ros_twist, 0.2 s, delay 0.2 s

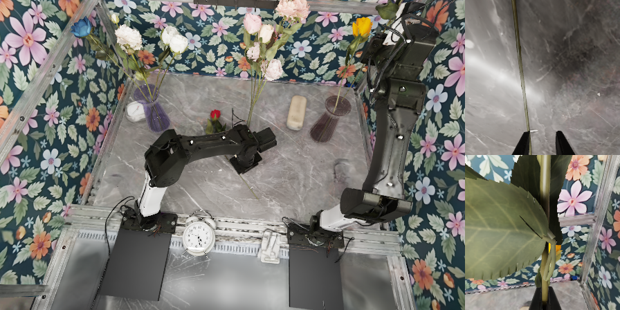R 435 -357 509, 98 -8 -17, -10 -99 -7, 4. L 223 -34 74, 11 -4 -99, 60 -79 10, 24. Camera -183 -6 946, 46 3 -89, 8 -100 1

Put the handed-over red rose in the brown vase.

right_twist: {linear: {x: 0.000, y: 0.000, z: 0.000}, angular: {x: 0.00, y: 0.00, z: 0.00}}
right_gripper: {position: 0.000}
left_twist: {linear: {x: -0.002, y: -0.001, z: -0.025}, angular: {x: 0.01, y: 0.00, z: 0.01}}
left_gripper: {position: 0.024}
